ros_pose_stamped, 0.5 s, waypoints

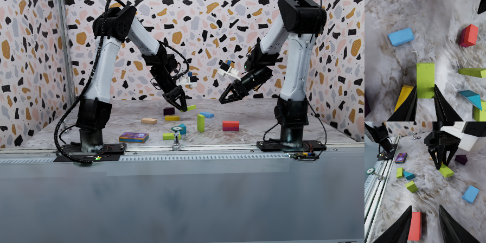R 239 -132 105, 1 81 -58, 99 -10 -13, 50. L 313 15 58, -4 -54 -84, -94 -25 21, 29. Camera -866 68 347, 96 -4 -28, -4 -100 0
right_pose: {position: {x: 0.2390, y: -0.1322, z: 0.1051}, orientation: {x: -0.679, y: -0.575, z: -0.299, w: 0.346}}
right_gripper: {position: 0.0503}
left_pose: {position: {x: 0.3127, y: 0.0153, z: 0.0583}, orientation: {x: 0.778, y: -0.561, z: 0.150, w: 0.241}}
left_gripper: {position: 0.0289}

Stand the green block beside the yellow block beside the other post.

right_pose: {position: {x: 0.2748, y: -0.0925, z: 0.1499}, orientation: {x: -0.677, y: -0.503, z: -0.308, w: 0.441}}
right_gripper: {position: 0.0510}
left_pose: {position: {x: 0.2873, y: 0.0158, z: 0.1113}, orientation: {x: 0.685, y: -0.561, z: 0.209, w: 0.414}}
left_gripper: {position: 0.0000}
